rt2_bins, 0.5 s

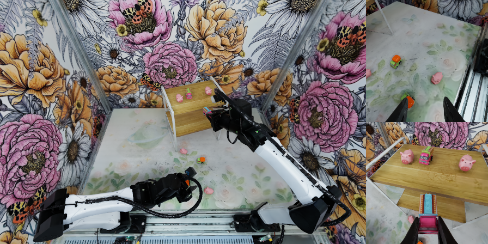R 369 -91 356, 77 46 -44, 51 -86 -1, 26. L 134 -3 169, 44 -72 -54, -85 -52 0, 43. Camera -126 42 893, 64 -1 -77, -1 -100 1

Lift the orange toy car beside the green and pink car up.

0 142 132 135 127 129 104 194 115 137 83 128 128 195 131
